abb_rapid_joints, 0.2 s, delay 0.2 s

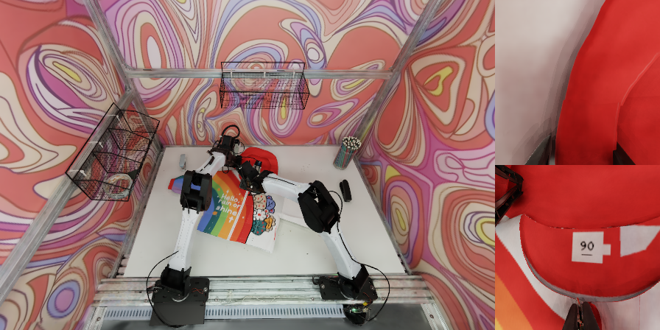R joints 44 136 105 -29 16 57, 445 50 38, 54 12 -83, -23 -93 -28, 4. L joints -16 151 129 -36 9 -1, 601 116 21, 48 -28 -83, -32 -94 13, 42. Camera -126 66 878, 64 -1 -77, -1 -100 0
T_ROB_R: MoveAbsJ [43.5,135.6,105.1,-29.4,15.8,56.6], vmax, fine, tool0;
T_ROB_R: g_MoveTo 3.6;
T_ROB_L: MoveAbsJ [-16.2,150.6,128.7,-35.7,8.6,-0.7], vmax, fine, tool0;
T_ROB_L: g_MoveTo 41.7;

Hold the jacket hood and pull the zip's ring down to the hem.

T_ROB_R: MoveAbsJ [43.5,135.2,104.8,-30.3,15.5,56.4], vmax, fine, tool0;
T_ROB_R: g_MoveTo 0.1;
T_ROB_L: MoveAbsJ [-16.1,150.6,128.7,-35.1,7.7,-1.0], vmax, fine, tool0;
T_ROB_L: g_MoveTo 35.4;
